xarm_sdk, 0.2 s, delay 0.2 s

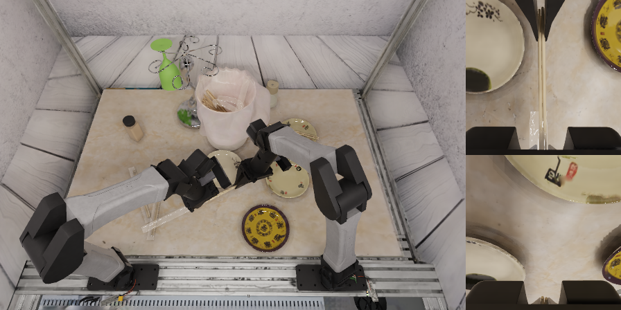R 271 -29 66, -21 36 -91, -88 -48 0, 6. L 202 97 73, 15 -29 -94, -88 -47 0, 12. Camera -82 -18 866, 51 0 -86, 0 -100 0
right.set_servo_cartesian([271.3, -29.0, 65.6, 179.7, 24.7, -61.2])
right.set_gripper_position(72)
left.set_servo_cartesian([202.3, 97.0, 73.0, 179.9, -19.3, -62.1])
left.set_gripper_position(139)

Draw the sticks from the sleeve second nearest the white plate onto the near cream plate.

right.set_servo_cartesian([308.1, -124.4, 73.8, 179.6, 24.8, -58.4])
right.set_gripper_position(0)
left.set_servo_cartesian([194.0, 112.9, 76.7, 179.7, -19.2, -61.9])
left.set_gripper_position(95)
